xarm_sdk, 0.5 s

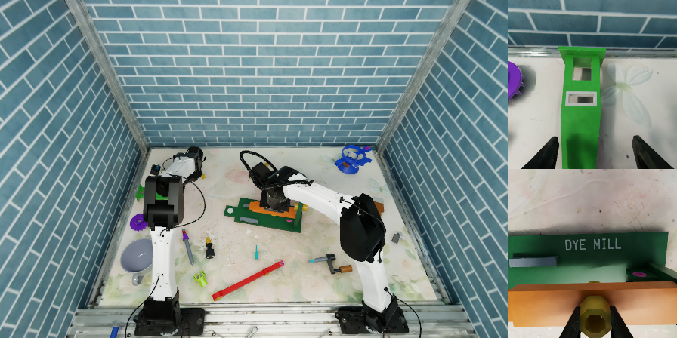R 354 -25 98, 26 -5 -96, -20 -98 0, 26. L 477 411 55, 7 76 -65, 100 -3 8, 70. Camera -126 62 903, 64 -1 -77, -1 -100 1
right.set_servo_cartesian([354.3, -25.0, 98.2, -179.9, -15.5, -11.6])
right.set_gripper_position(232)
left.set_servo_cartesian([477.5, 411.3, 54.5, 173.2, -49.3, 93.5])
left.set_gripper_position(624)

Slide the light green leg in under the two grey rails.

right.set_servo_cartesian([353.1, -23.0, 97.6, -179.9, -15.4, -11.6])
right.set_gripper_position(107)
left.set_servo_cartesian([464.9, 416.0, 54.3, 180.2, -52.1, 88.1])
left.set_gripper_position(629)
